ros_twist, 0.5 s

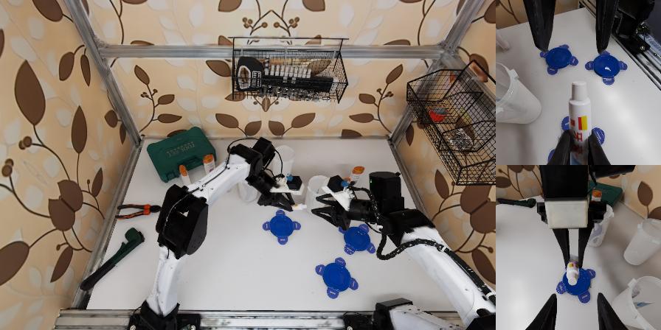R 277 -132 210, 39 80 -46, 90 -44 -1, 40. L 305 -59 160, -34 -73 -60, -91 42 0, 16. Camera -119 61 887, 63 1 -78, 0 -100 -1

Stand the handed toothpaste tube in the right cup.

right_twist: {linear: {x: 0.000, y: 0.001, z: 0.000}, angular: {x: 0.00, y: 0.00, z: 0.00}}
right_gripper: {position: 0.039}
left_twist: {linear: {x: 0.000, y: -0.001, z: -0.001}, angular: {x: -0.01, y: 0.00, z: 0.00}}
left_gripper: {position: 0.011}
